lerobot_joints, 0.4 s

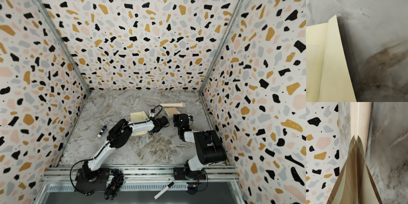R joints 6 89 25 40 -2 89, 394 -250 94, 90 15 -40, -40 -6 -92, 2. L joints -56 142 108 -45 -51 -53, 387 -37 19, 71 33 -62, 17 -94 -30, 35. Camera -126 -61 883, 64 -2 -77, -1 -100 1
{"right_j1.pos": 6.3, "right_j2.pos": 88.7, "right_j3.pos": 25.0, "right_j4.pos": 39.8, "right_j5.pos": -2.2, "right_j6.pos": 89.4, "right_grip.pos": 2, "left_j1.pos": -56.4, "left_j2.pos": 141.8, "left_j3.pos": 108.0, "left_j4.pos": -44.8, "left_j5.pos": -51.2, "left_j6.pos": -53.0, "left_grip.pos": 37}

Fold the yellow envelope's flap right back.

{"right_j1.pos": 6.3, "right_j2.pos": 88.7, "right_j3.pos": 25.0, "right_j4.pos": 39.8, "right_j5.pos": -2.2, "right_j6.pos": 89.4, "right_grip.pos": 0, "left_j1.pos": -55.5, "left_j2.pos": 134.8, "left_j3.pos": 95.4, "left_j4.pos": -25.7, "left_j5.pos": -42.3, "left_j6.pos": -53.6, "left_grip.pos": 40}
